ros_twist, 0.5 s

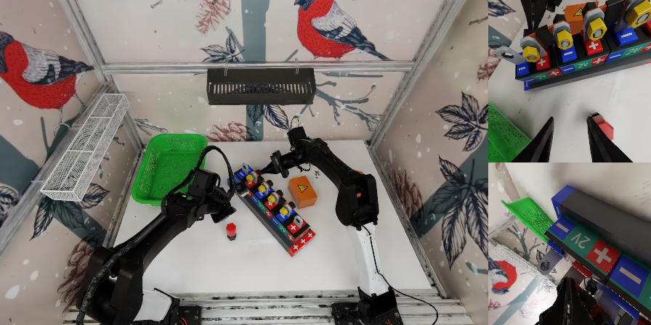R 470 -9 131, -3 86 -52, -65 -41 -64, 0. L 318 113 142, 42 -49 -76, -88 -42 -22, 43. Camera -111 72 887, 64 -1 -77, -2 -100 0

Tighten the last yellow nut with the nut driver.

right_twist: {linear: {x: 0.000, y: 0.000, z: 0.000}, angular: {x: 0.01, y: 0.00, z: 0.00}}
right_gripper: {position: 0.000}
left_twist: {linear: {x: 0.062, y: -0.015, z: -0.009}, angular: {x: -0.40, y: -0.59, z: -0.12}}
left_gripper: {position: 0.042}
